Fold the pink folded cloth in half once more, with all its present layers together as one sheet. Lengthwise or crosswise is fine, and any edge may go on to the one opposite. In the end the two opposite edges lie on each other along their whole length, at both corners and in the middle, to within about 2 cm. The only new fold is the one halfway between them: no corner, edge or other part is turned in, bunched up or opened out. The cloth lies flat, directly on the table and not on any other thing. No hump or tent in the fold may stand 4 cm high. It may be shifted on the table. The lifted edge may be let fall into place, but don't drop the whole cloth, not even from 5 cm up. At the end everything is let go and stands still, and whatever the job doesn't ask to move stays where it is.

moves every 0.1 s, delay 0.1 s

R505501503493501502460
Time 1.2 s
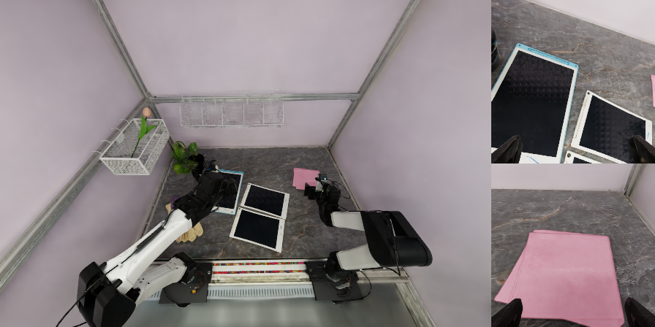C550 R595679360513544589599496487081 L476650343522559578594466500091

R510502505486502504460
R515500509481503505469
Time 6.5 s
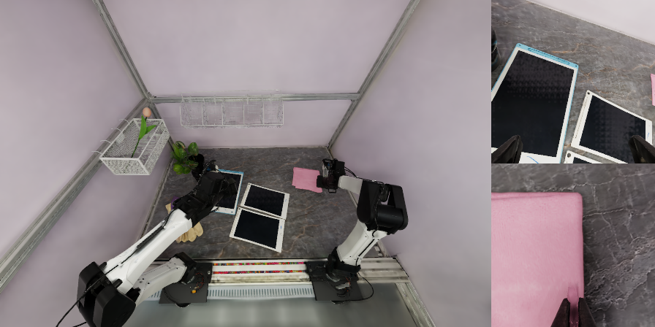C550 R612695373508587548597503477009 L476650343522559578594466500091

R495485496496500494492
R490463499495500488492
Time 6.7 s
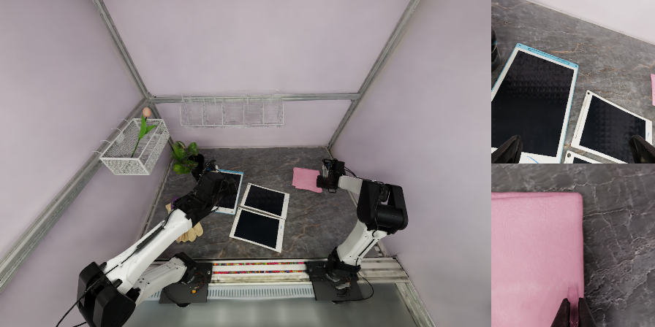C550 R612694372510588547597501477009 L476650343522559578594466500091

R480450501494501483492
R468439504496501481492
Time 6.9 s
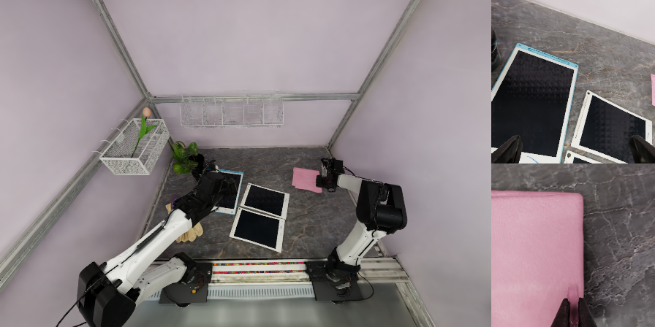C550 R610691373514589543598495479009 L476650343522559578594466500091

R463443506499501482492
R465455503499504484492
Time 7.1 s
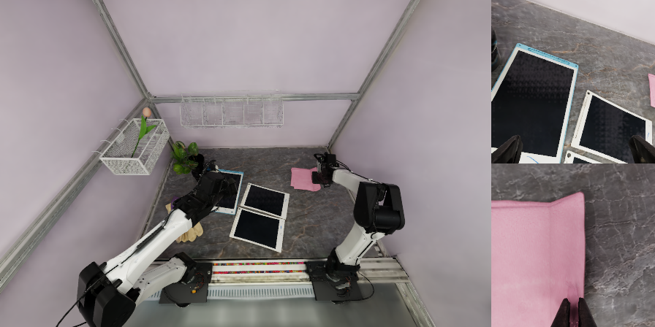C550 R600682376522587543597484483009 L476650343522559578594466500091

R473466499498506486492
R473475500499507487492
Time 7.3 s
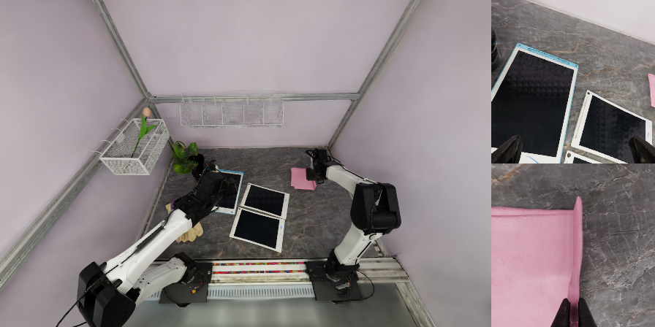C550 R595678376526587543596479484009 L476650343522559578594466500091

R470484502499506487492
R470492502499506488492
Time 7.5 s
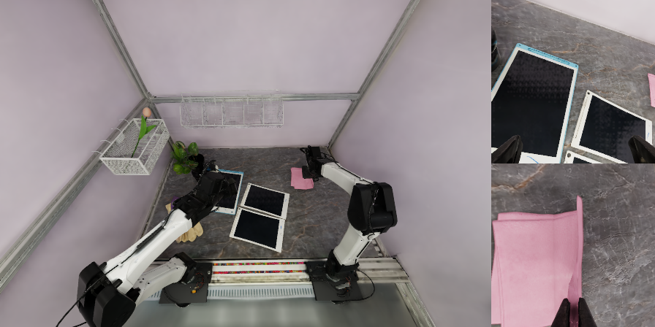C550 R589675377531585542595474483009 L476650343522559578594466500091

R468499503499505488492
R469502504500506488492
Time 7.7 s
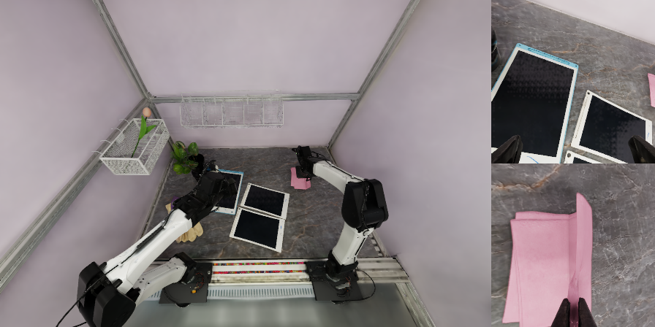C550 R581677378536584540593468484009 L476650343522559578594466500091

R475501504501506490492
R478506504501505490492
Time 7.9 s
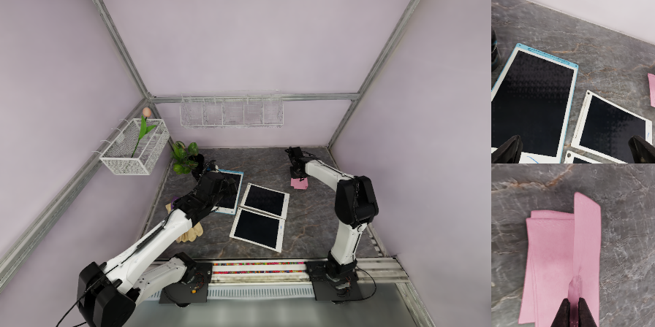C550 R576680379540583539592463485009 L476650343522559578594466500091

R484506503502505491492
R487507504503505491492
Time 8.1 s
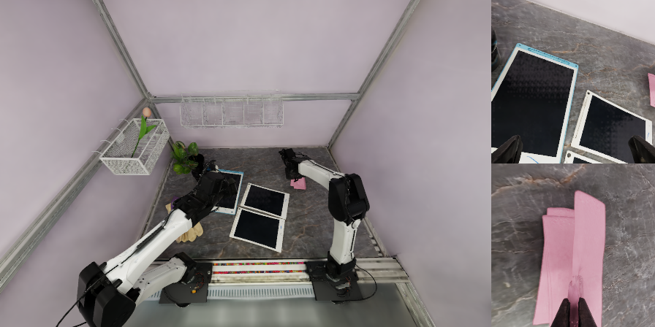C550 R573682379542582538591461484009 L476650343522559578594466500091

R490502503503504493492
R494501503503504493492
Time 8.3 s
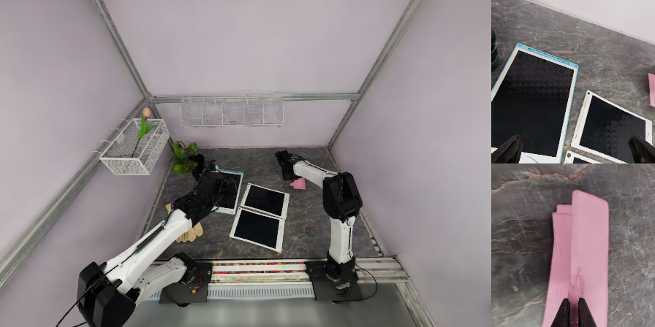C550 R571686379545581537589458484009 L476650343522559578594466500091

R497499504504503494492
R499499504504503494492
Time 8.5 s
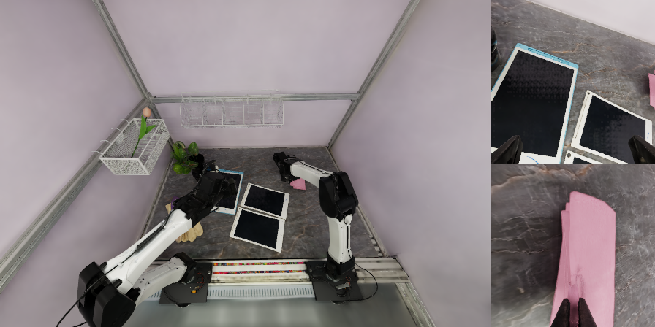C550 R570687379547580537588455484009 L476650343522559578594466500091

R498499503504503495492
R497499504504502496492
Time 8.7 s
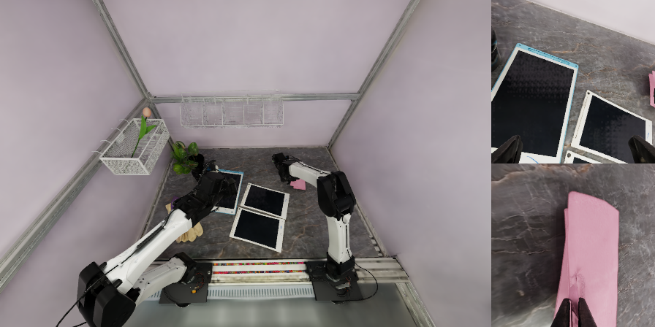C550 R570689379549580536587454484009 L476650343522559578594466500091

R497499504504502496492
R497498505504502496492
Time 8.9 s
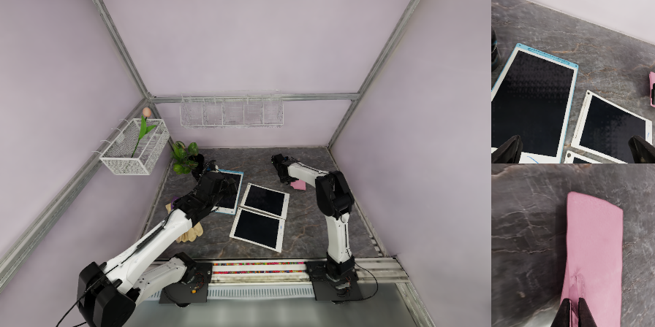C550 R570690379549579536587453484009 L476650343522559578594466500091

R496498505504502496492
R496495505505502497492
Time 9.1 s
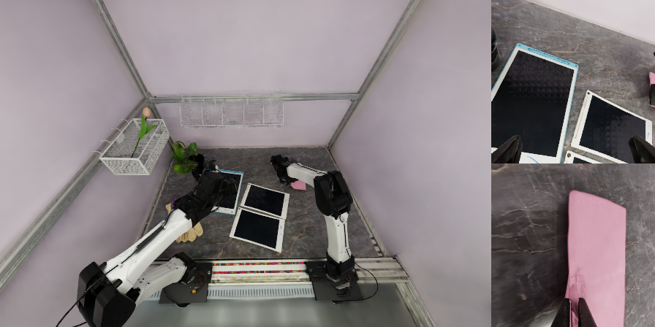C550 R570692379551579535586452484009 L476650343522559578594466500091

R497492506505501497492
R497489506505501498492
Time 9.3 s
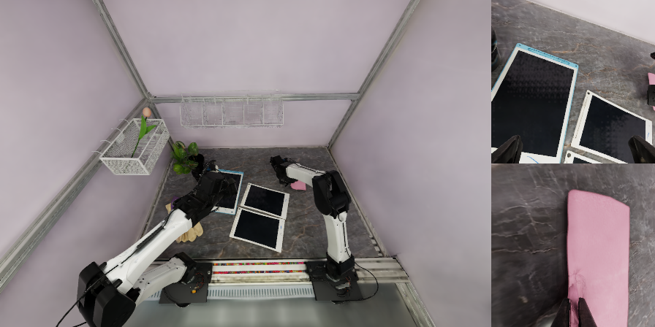C550 R569692379551579535586452484009 L476650343522559578594466500091

R497489505505501498492
R497490505505501498492
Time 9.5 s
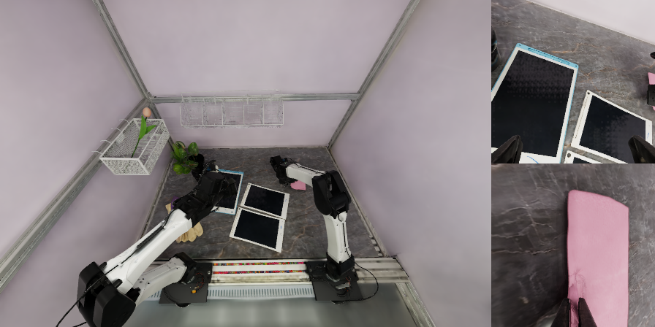C550 R569692379551579535586452484009 L476650343522559578594466500091

R497489505505501498492
R498490505504501498492
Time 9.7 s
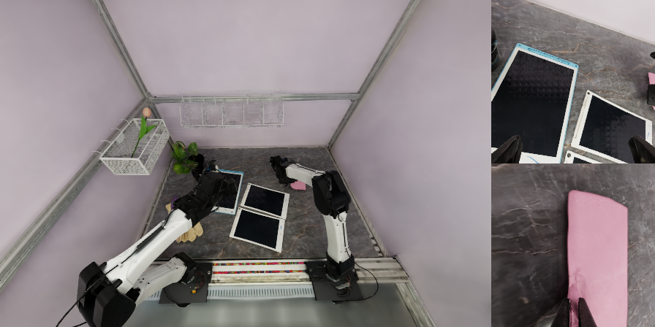C550 R569692379552578536585451483009 L476650343522559578594466500091

R499492504503501499492
R500495502
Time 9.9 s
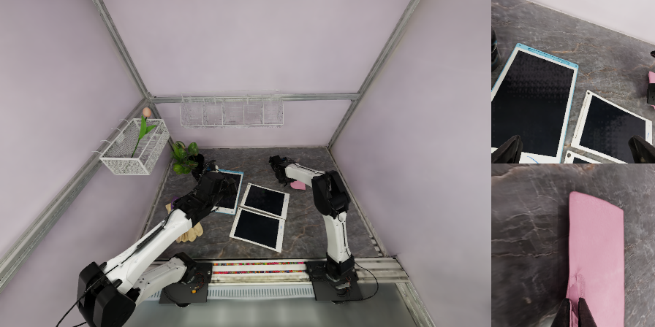C550 R568690380552576538585451481009 L476650343522559578594466500091

R501498500
hold
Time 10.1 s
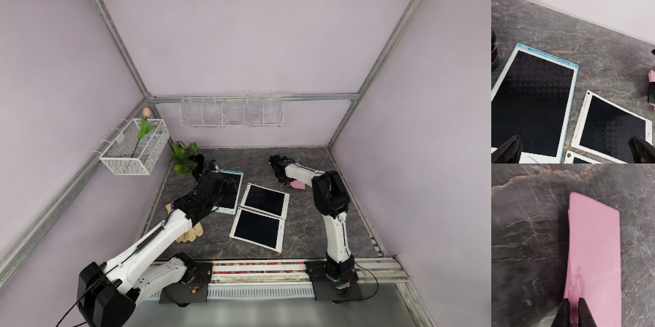C550 R569690381553576538585451480009 L476650343522559578594466500091

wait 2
R501500498499500500520
R501500498499500500520
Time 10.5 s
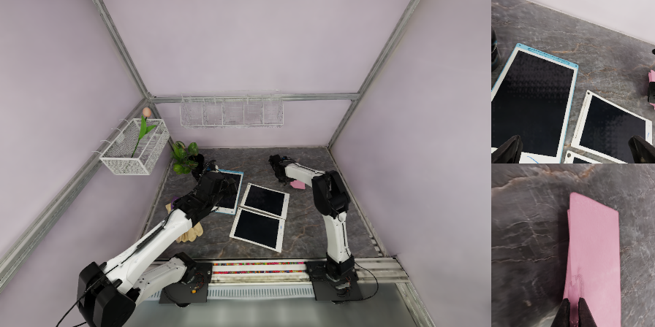C550 R569690381553576538585451480019 L476650343522559578594466500091

R501500499499500500516
R500500499
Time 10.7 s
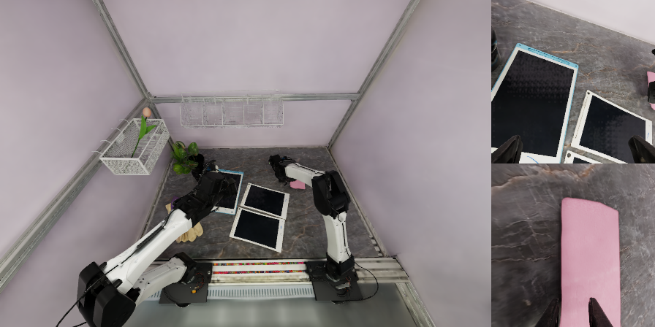C550 R569690380553576538585451481027 L476650343522559578594466500091

hold
hold
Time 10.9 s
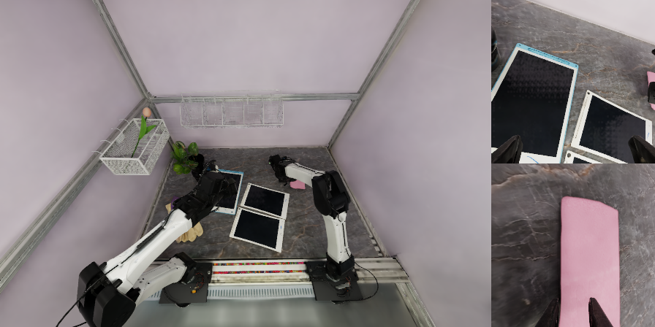C550 R569690380553576538585450481027 L476650343522559578594466500091

R492486493501500505513
R484472487502500509513
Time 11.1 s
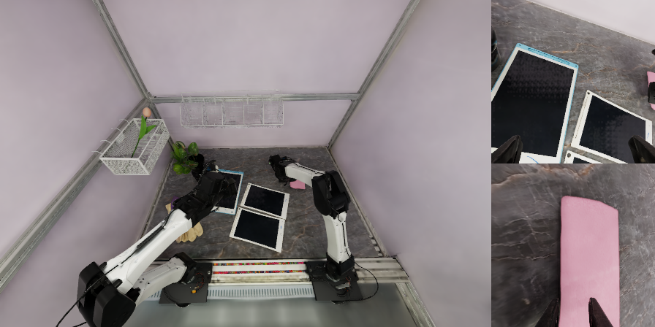C550 R569690380553576537585450481033 L476650343522559578594466500091

R480456482503500514507
R479443481504499517500
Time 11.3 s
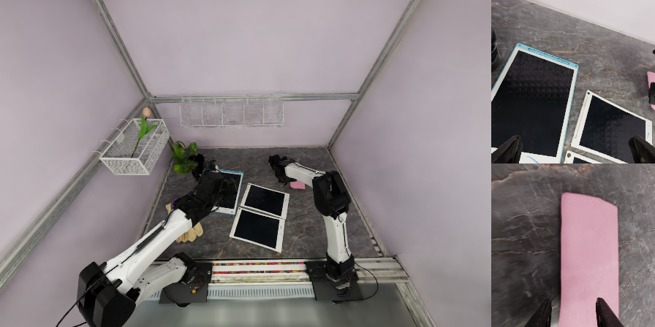C550 R566686378550578538586454480040 L476650343522559578594466500091

R486456485503500514500
R492477489500500509500
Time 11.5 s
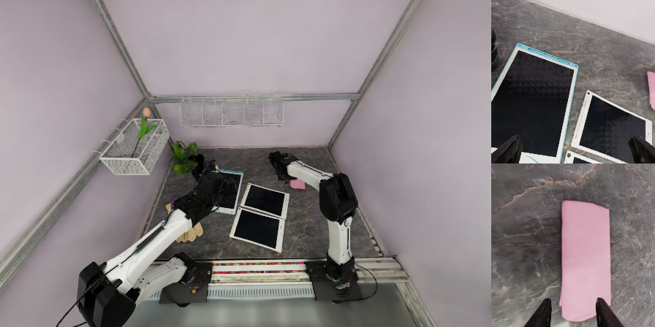C550 R564675376544580542590462478040 L476650343522559578594466500091

R495496493498500505500
R495503494497499504500
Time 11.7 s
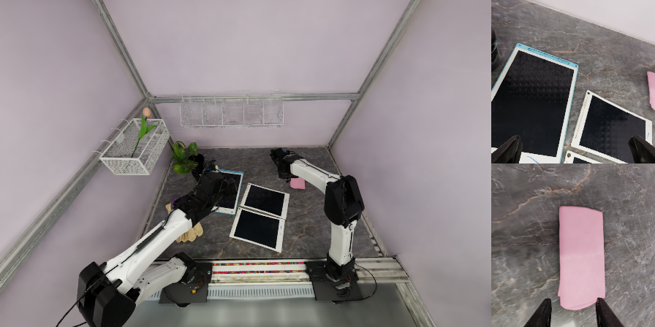C550 R564674375543580541590462478040 L476650343522559578594466500091

R495502496498499504500
R495501497499499503500
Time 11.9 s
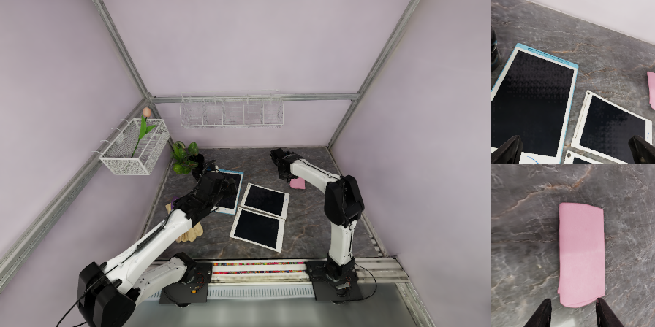C550 R564674375543581540590463479040 L476650343522559578594466500091

R496501498
R498500499
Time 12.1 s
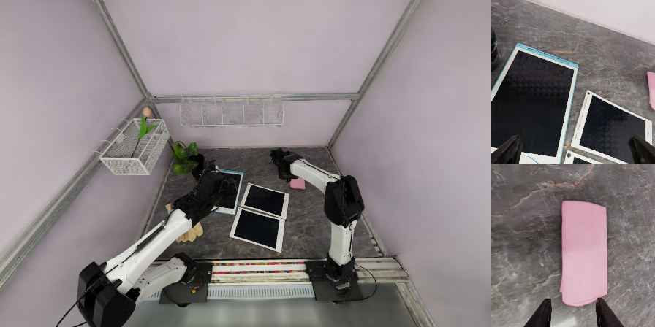C550 R563675375542582540591464479040 L476650343522559578594466500091

hold
hold
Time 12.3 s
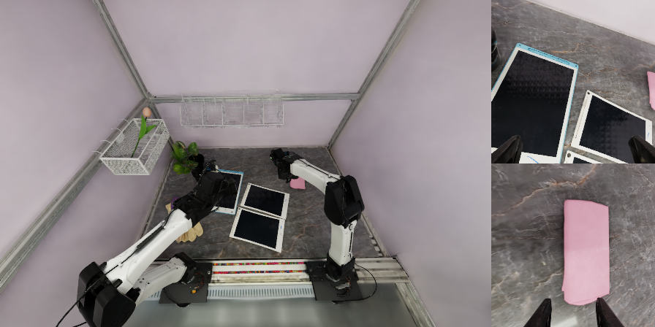C550 R563675375541582540591465479040 L476650343522559578594466500091

hold
hold
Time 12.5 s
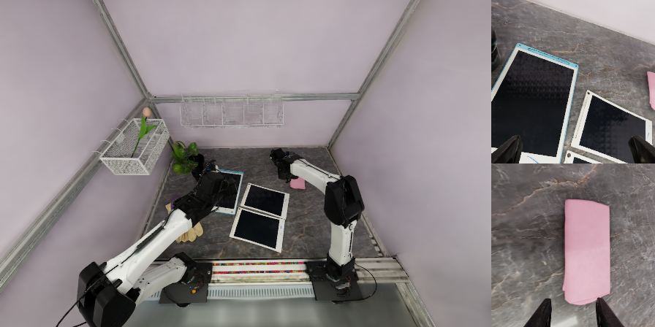C550 R563675374541582539591465479040 L476650343522559578594466500091

hold
R500497500
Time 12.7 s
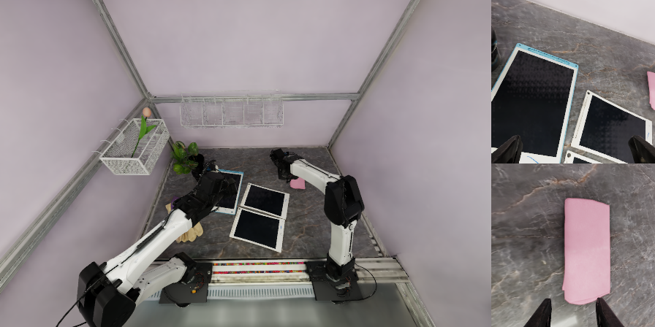C550 R563675374541582539591464480040 L476650343522559578594466500091

R500497501
R500497501
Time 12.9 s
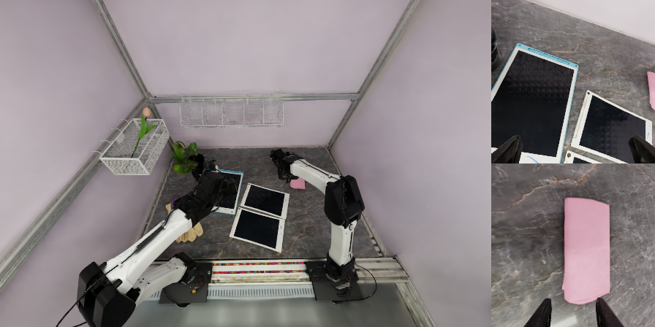C550 R563675374541582539591465479040 L476650343522559578594466500091

hold
hold
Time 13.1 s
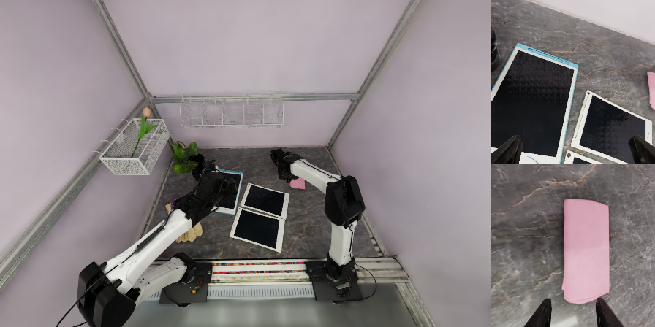C550 R563675374541582540591465479040 L476650343522559578594466500091

hold
hold
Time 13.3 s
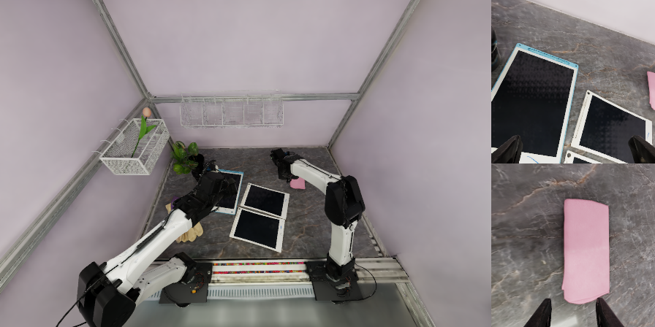C550 R563675374541582540591465479040 L476650343522559578594466500091

hold
hold
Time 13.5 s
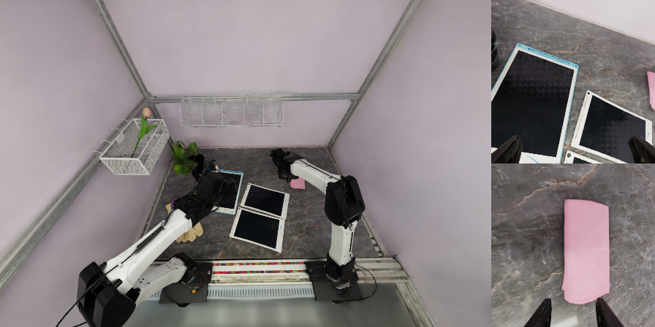C550 R563675374541582540591465479040 L476650343522559578594466500091

hold
hold
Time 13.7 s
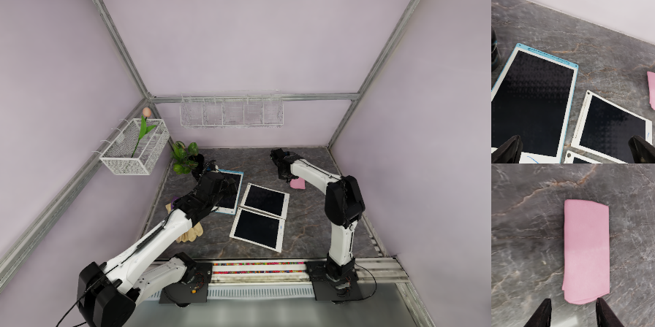C550 R563675374541582540591465479040 L476650343522559578594466500091

hold
hold
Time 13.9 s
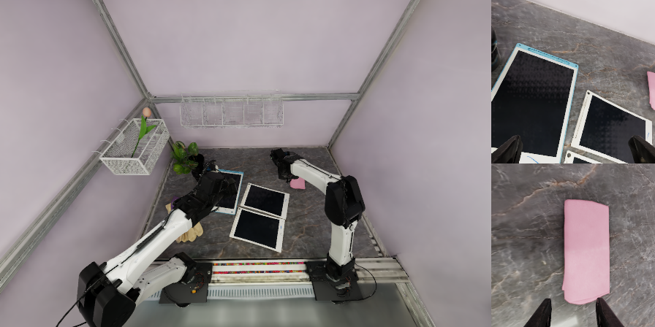C550 R563675374541582540591465479040 L476650343522559578594466500091

hold
hold
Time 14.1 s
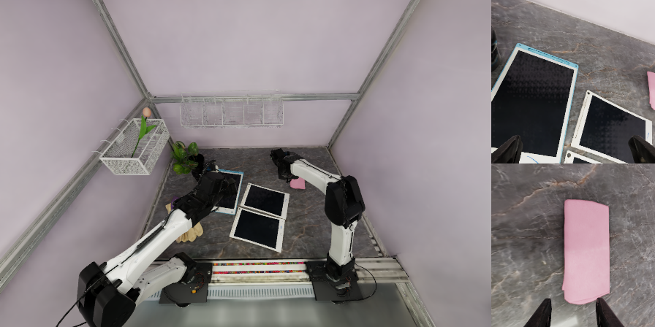C550 R563675374541582540591465479040 L476650343522559578594466500091

hold
hold
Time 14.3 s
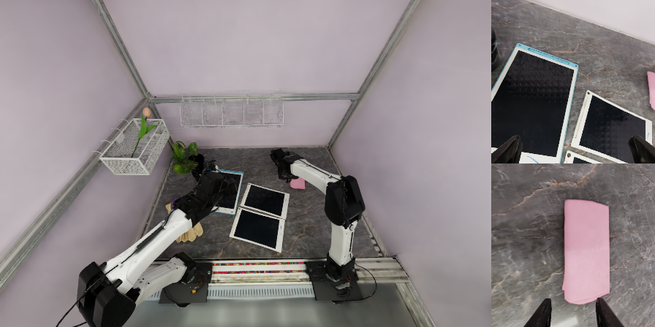C550 R563675374541582540591465479040 L476650343522559578594466500091

done
